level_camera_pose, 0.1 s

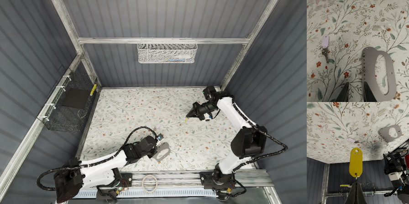R 219 701 426, -69 72 -1, -5 -7 -100, 2. L 10 811 283, 48 73 49, 59 15 -79, 23. Camera 900, 0 79 61, 100 0 0
R555675357431572499495493400002 L502703321548573549559515421023

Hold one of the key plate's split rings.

R555675357431572499495493400000 L498706315557576532533514407024
